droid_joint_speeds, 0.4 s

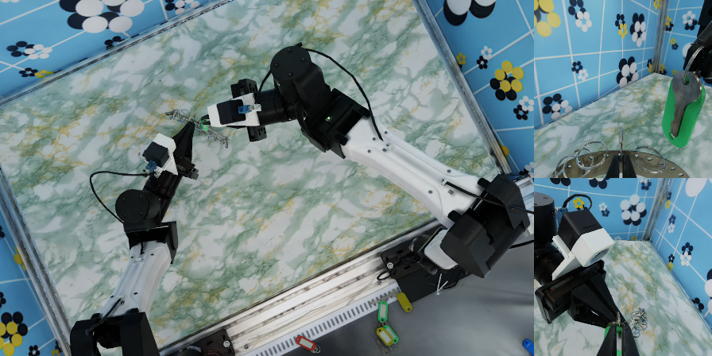R joints 22 110 83 5 -49 -30, 441 13 230, 28 92 -26, 95 -23 20, 3. L joints -17 116 52 63 32 0, 462 63 155, 64 -77 -2, -77 -64 1, 2. Camera 281 -23 815, 4 -2 -100, -42 -91 0

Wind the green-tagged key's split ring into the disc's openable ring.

[0.00, 0.00, 0.00, 0.00, 0.00, 0.00, 1.00, 0.00, 0.00, 0.00, 0.00, 0.00, 0.00, 1.00]
